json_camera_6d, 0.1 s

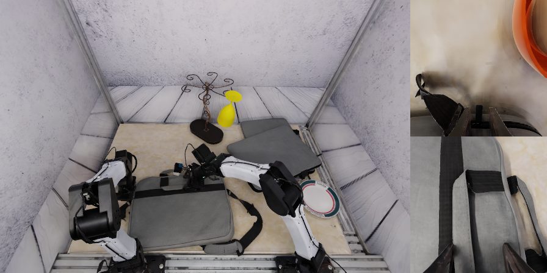R -87 208 902, -67 50 54, -1 -74 67, 54. L -338 263 878, -18 66 73, -9 -75 66, 19. Camera 876, 1 -66 -75
{"right": {"position": [-0.087, 0.208, 0.902], "rotation": [-0.739, -0.447, -0.505, -0.010, -0.742, 0.670], "gripper": 0.054}, "left": {"position": [-0.338, 0.263, 0.878], "rotation": [-0.979, -0.056, -0.195, -0.089, -0.747, 0.659], "gripper": 0.019}}

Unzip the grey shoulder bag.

{"right": {"position": [-0.091, 0.211, 0.900], "rotation": [-0.730, -0.437, -0.526, -0.043, -0.738, 0.673], "gripper": 0.054}, "left": {"position": [-0.333, 0.265, 0.879], "rotation": [-0.984, -0.048, -0.173, -0.080, -0.747, 0.660], "gripper": 0.026}}
